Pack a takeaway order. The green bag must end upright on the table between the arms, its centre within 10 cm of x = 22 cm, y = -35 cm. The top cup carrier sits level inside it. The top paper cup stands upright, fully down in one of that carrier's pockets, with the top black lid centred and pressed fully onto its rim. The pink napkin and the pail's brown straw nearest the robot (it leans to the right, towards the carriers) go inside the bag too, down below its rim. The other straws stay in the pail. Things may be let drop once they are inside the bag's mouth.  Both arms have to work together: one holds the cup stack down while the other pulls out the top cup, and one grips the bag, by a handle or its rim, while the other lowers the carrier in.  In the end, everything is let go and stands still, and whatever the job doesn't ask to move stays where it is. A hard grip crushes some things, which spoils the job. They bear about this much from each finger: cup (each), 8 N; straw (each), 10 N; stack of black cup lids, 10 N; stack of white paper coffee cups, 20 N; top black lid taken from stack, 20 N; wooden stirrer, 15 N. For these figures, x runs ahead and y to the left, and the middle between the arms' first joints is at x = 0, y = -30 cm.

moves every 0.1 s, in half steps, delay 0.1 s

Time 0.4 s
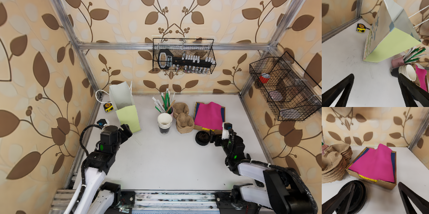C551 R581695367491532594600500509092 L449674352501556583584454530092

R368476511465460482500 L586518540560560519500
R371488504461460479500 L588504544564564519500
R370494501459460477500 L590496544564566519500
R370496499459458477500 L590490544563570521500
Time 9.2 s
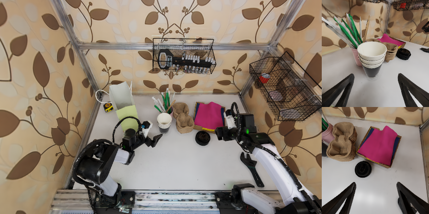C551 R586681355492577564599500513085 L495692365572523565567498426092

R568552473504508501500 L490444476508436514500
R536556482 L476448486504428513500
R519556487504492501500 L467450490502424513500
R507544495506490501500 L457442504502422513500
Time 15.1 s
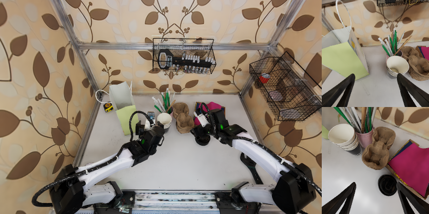C551 R547682363464575556584500554085 L486669361498537593599512497089

R362460532496466499505 L551544497510576477500
R361462530496464497505 L546542504512578480500
R375478527496466497500 L541540509513582482500
R391494521496468497500 L543534512517586483500
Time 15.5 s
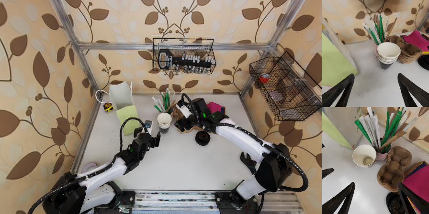C551 R525674370455574550574499567090 L486684360528540587595504468091

R422526517492478497500 L537534521519590483500
R444544518492486497500 L530534526522592481500
R461548515494492497500 L528514523526582480500
R463540516498494500500 L530494515530574481500
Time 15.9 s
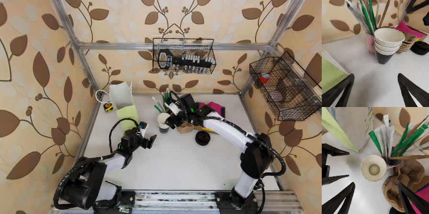C551 R514678374453576544568500573090 L483699365555542572580496441091

R467516514502494502500 L537462507533556484500
R472502511505494505500 L535446506533540488500
R478494510505496505500 L528450505526526492500
R480492509505496505500 L519464505519516495500
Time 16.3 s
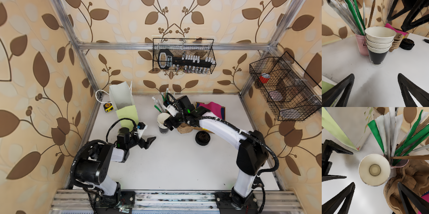C551 R512682375453577543567500574090 L485701366573534560565495424091

R481496505504496503500 L515472509515510497500
R483496505 L510476510513508496500
R485498503 L508480510511506496500
R489498504 L505490507507502497500
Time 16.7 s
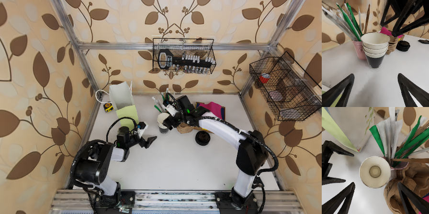C551 R511681375452576543567500574090 L487697366576529558561499421091

R494500501
hold
L498504500
L500506500
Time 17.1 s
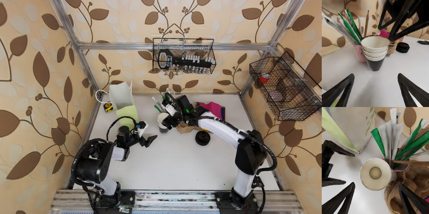C551 R510681376451576543566500575090 L487696367577527558560501420091

L498506500
L498506500
hold
hold
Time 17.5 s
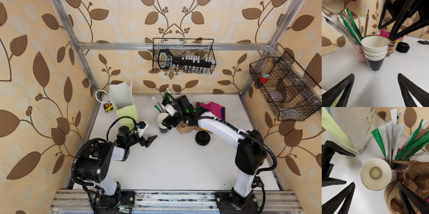C551 R510681376451576543566500575090 L487696367577527558560501420091

R497508504 L509506506493498495500
R493514507 L518512513490496488500
R488520510 L534516526486494477500
R486522512 L546512537486492467500
R485518514 L551498544490492466500
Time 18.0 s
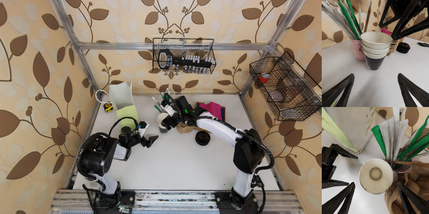C551 R508684377451576543566500575090 L490701368578528557561490421091

R485512514 L545484543496490467500
R490506512 L532472536503492474500
R492502511 L527472531508492479500
R492502511 L524480527507494485500
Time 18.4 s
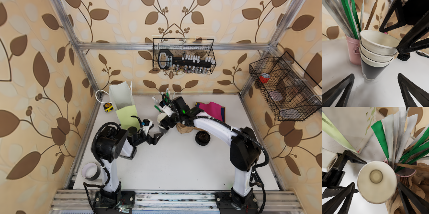C551 R506687378451576542565500576090 L497703373579520557561478424091

R492502511 L522486522506496489500
R494504509 L521488520506496491500
R497504506 L512488514505496493500
R497504506 L514492513505498495500
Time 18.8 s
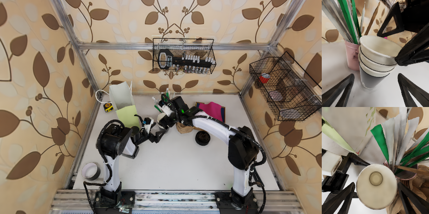C551 R505687379451576543565500576090 L500702376580515558560476424091

R495504505 L514494513505498497500
R495504507 L518494513505498497500
R495504507 L516496511505498497500
R497502506 L513498508
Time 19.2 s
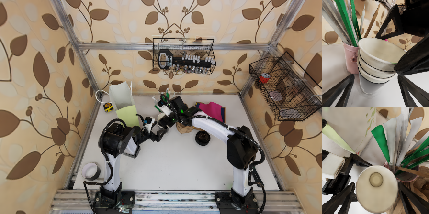C551 R504688380451576543565500576090 L502702378580513558560476423091

R499502504 L507498507
L505496505502498498495
L504494503502498498495
L504496503502498498495
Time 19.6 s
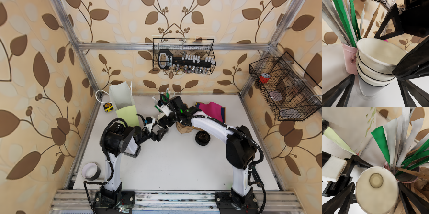C551 R504688380451576543565500576090 L503702378580512559560476423088

R504502503 L504498503502498498495
L504498503502498498495
L502500502502500500495
L502498502500500500495
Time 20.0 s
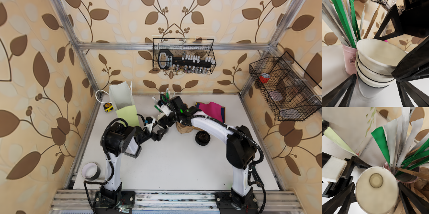C551 R504688380451576543565500576090 L503702379580511559560476424081

L500498500500500500495
L500500500500500500495
hold
L500500500500500500509
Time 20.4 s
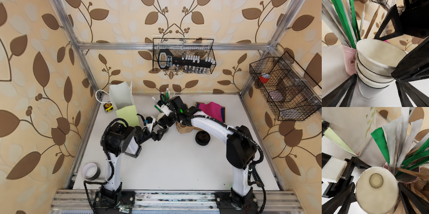C551 R504688380450576543565500576090 L503702379580511559560476424079

hold
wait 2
R504506499
R507510497
R507510497
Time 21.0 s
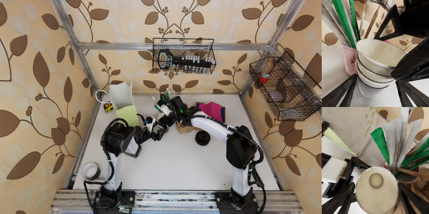C551 R503688381450575543566500576090 L503702379580511559560476424079

R507508497
R504504499498500500495
R504502499498500500495
R504502499
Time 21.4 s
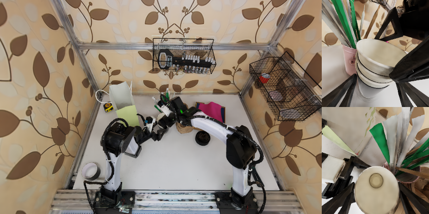C551 R504689380451576543566500575088 L503702379580511560560476424079

R506502499
R504502499
R503502496500498500495
R503502496500498500509
R503502496
R503502496
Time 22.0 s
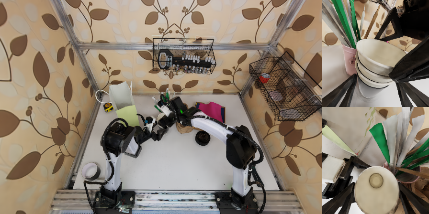C551 R504689381451576543566500575088 L503702379580511560560476424079

R501502496
R501494494
R503486494
R503478494
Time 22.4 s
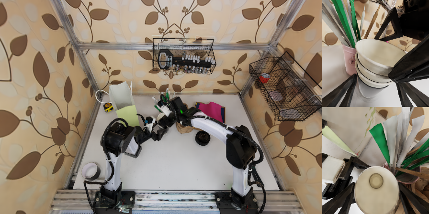C551 R504689381450575543566500575088 L503702379580511560560476424079

R503468494
R503460494
R501454496
R500456498
R498462500
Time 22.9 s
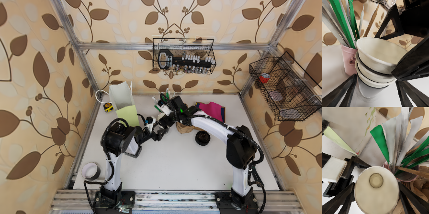C551 R504687380452577542566500575088 L504702378580511559560476423079

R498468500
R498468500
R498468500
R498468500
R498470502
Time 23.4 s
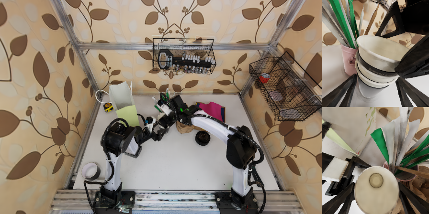C551 R504686380452577542566500575088 L504702378580511559560476423079

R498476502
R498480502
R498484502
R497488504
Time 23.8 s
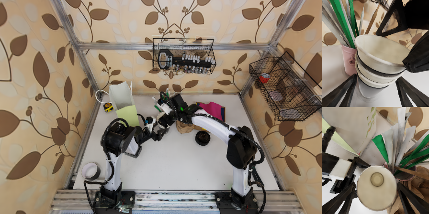C551 R504684380451577542565500576087 L503702379580511559560476424079

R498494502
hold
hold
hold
